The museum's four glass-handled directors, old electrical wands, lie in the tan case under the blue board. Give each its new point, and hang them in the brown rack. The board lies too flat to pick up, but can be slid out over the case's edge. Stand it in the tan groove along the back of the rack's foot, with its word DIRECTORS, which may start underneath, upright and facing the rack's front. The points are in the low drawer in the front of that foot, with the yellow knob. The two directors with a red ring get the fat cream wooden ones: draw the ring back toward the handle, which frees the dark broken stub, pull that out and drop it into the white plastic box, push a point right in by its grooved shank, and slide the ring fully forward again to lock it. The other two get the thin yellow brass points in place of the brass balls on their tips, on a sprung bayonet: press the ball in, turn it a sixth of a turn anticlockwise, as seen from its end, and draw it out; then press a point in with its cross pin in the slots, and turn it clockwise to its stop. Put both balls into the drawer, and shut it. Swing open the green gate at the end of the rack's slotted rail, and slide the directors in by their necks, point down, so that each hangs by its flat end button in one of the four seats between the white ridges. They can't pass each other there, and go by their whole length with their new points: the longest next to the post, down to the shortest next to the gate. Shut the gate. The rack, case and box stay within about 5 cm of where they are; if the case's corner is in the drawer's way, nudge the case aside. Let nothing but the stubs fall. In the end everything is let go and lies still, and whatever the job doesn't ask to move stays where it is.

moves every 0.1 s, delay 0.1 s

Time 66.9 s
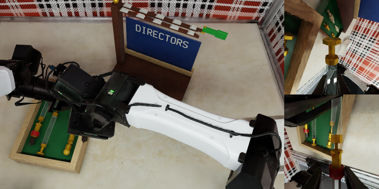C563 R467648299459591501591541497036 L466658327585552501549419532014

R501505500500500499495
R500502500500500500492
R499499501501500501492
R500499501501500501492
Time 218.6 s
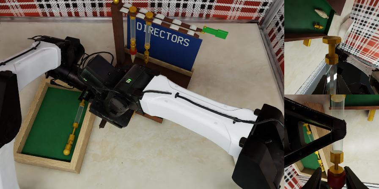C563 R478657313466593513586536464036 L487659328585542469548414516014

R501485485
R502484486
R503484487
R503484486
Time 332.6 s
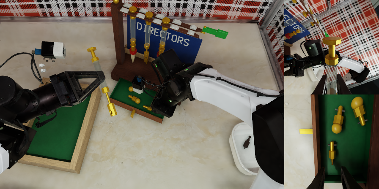C563 R517678331471595512541501591026 L483613320591492541510409460014

hold
hold
R500502499
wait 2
R495507501
R492512503
R491515504499499500500
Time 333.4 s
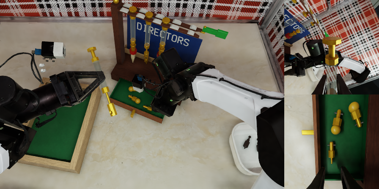C563 R517677332470594514541500591026 L483613320591492541510409460014

R491520503
R492521501
R492518501
R493515501
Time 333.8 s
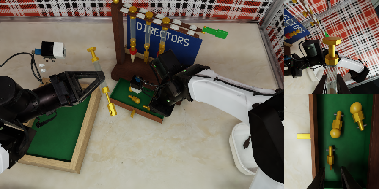C563 R515681332470595513540500592026 L483613320591492541510409460014

R494516501
R495518500
R495518499
R496515498
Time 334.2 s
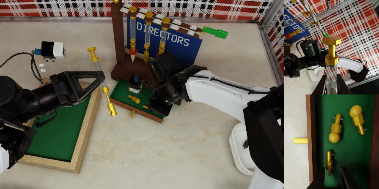C563 R514682333470594514540499592026 L483613320591492541510409460014

R497513497
R498511497
R498511496
R498511496497501499500
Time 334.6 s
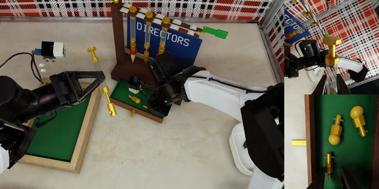C563 R514683334469594514539499592026 L483613320591492541510409460014

R498511496497501499500
R499510496
R500507498
R500502499
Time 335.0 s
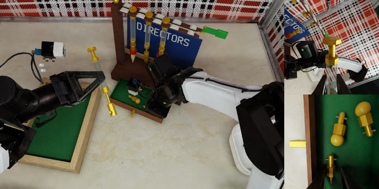C563 R513686333471595512540501592026 L483613320591492541510409460014

hold
hold
R500500499
R499499497
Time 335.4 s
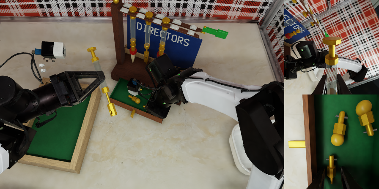C563 R513686333470595512541501591026 L483613320591492541510409460014

R499500497
R500499498
R500499498
R501499498
R501499498500500499495
R501499498500500499495
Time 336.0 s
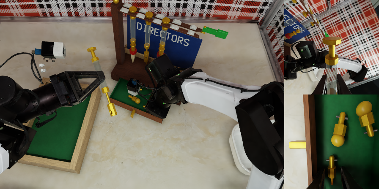C563 R513686333470595512541501591023 L483613320591492541510409460014

R501500498500500499492
R501499498500500499492
R501499498500500499492
R502500498500500499494
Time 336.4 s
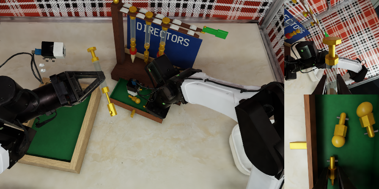C563 R513686332470595512540501591013 L483613320591492541510409460014

R502500499500500499495
R502499499500500499495
R502499499500500499495
R502500499500500499506
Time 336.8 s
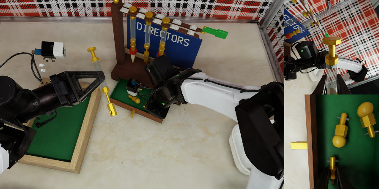C563 R513686332470595512540501591012 L483613320591492541510409460014

R502500499
R502500499
R502500499
R502488499
R501477500
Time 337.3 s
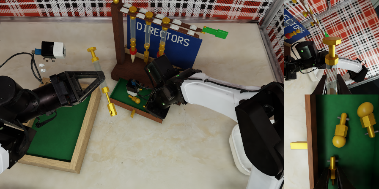C563 R513686332471595513540500591013 L483613320591492541510409460014

R499463498501501501500
R494449500504503503500
R490447506507503505500
R485448500510508508500
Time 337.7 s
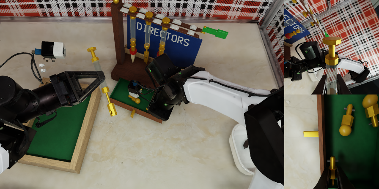C563 R514678328473596510541502591013 L483613320591492541510409460014

R483454492511512509500
R484461488510513509500
R483461487511516510500 L496507511499496499490
R482459490513519511500 L492513522498491498490
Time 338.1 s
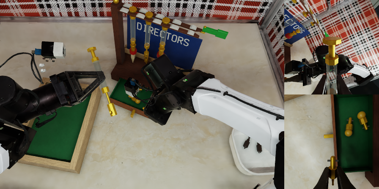C563 R511667321470593520549497587013 L483613320591492541510409459014

R483461493513518511500 L491517526497490497490
R482458493514519512500 L489520530497487497490
R482457494514521513500 L488520531497486496490
R483460495513520512500 L488520528498486497490
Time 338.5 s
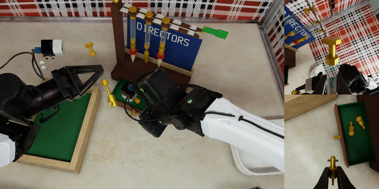C563 R507659313468590530559493581013 L481617328587492548512408463014

R482458494514520513500 L487522529497485496490
R483456494514521513500 L486522530497484496490
R485459495513520512500 L486520528498486496490
R484461507511517511500 L489514518499490497490
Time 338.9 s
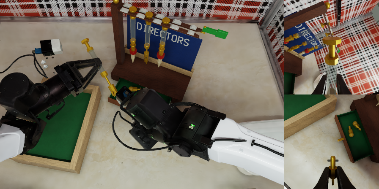C563 R502650305468583545571489570013 L478624339579492561515406468014

R483462519509515510500 L492505508500493498490
R483465523508511509500 L495500501501496499490
R483472525506508507500 L497501500
R485480522505505505500 L497502499
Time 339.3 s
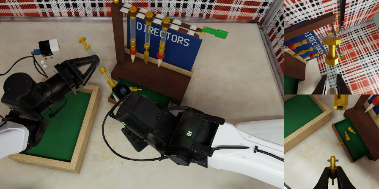C563 R499644307469580552577489563013 L476626341576491564515406469014

R485481521504504505500 L498502499
R485480520504503506500 L498502498
R486479521504503506500 L499502498
R487480521504503506500 L500501498
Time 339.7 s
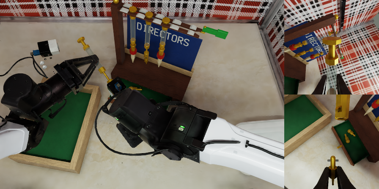C563 R497643309470580552578489562013 L476626341575491565515406469014

R487481519504502505500
R487482518504501505500 L500498498
R486482518504501505500 L500499498
R487482517504501505500 L501499499
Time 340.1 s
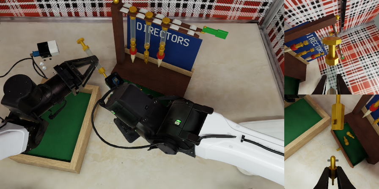C563 R495642311470580553579489561013 L475626341575491565515406469014

R488483515504501505500
R490484513504501505500
R491485513504501505500
R491485513504501505500
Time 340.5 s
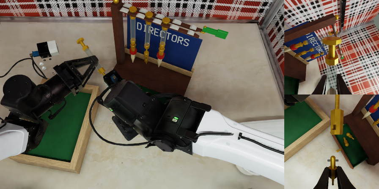C563 R495642312471580553579489560013 L475626341575491565515406469014

R490485513504501505500
R491486511504500505500
R493490508503500504500
R496494505502500503500
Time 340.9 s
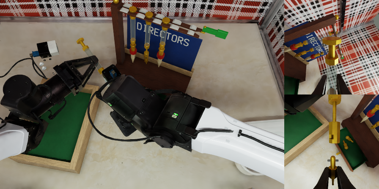C563 R493639315469577555580490560013 L475626341575491565515406469014

R497497503
R498498501
hold
hold
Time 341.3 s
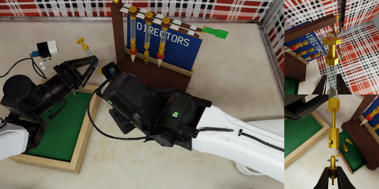C563 R492638315467576556580491559013 L475626341575491565515406469014

hold
R498499502
R497498504499499500500
R496498506
R497499506497499499500
